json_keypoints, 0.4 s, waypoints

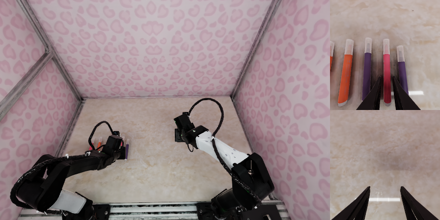R 343 -167 127, 56 -1 -83, 0 -100 1, 65. L 310 201 19, 59 -2 -81, -1 -100 2, 26. Camera -114 -58 881, 64 0 -77, -2 -100 -1
{"right": {"points": [276.1, -165.8, 226.9, 342.9, -123.9, 126.9, 342.9, -209.2, 127.5]}, "left": {"points": [239.5, 202.6, 115.9, 309.7, 177.7, 19.1, 310.0, 223.5, 18.4]}}

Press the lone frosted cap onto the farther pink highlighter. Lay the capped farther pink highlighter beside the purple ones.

{"right": {"points": [276.3, -166.3, 226.9, 343.3, -124.4, 126.9, 343.0, -210.1, 127.5]}, "left": {"points": [220.4, 204.6, 210.6, 290.0, 161.8, 112.9, 290.4, 247.3, 113.2]}}
